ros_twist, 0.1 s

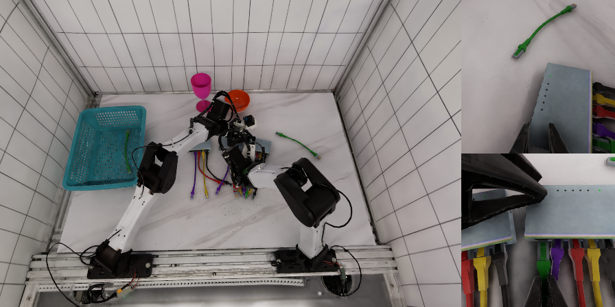R 378 -132 20, 68 -17 -71, -24 -97 1, 5. L 471 -143 37, 2 -83 -55, -100 -1 -2, 16. Camera -81 -39 915, 48 -2 -88, -3 -100 1

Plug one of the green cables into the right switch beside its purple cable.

right_twist: {linear: {x: 0.000, y: 0.000, z: 0.000}, angular: {x: 0.00, y: 0.00, z: 0.00}}
right_gripper: {position: 0.000}
left_twist: {linear: {x: 0.000, y: 0.006, z: 0.000}, angular: {x: 0.00, y: 0.00, z: 0.00}}
left_gripper: {position: 0.016}
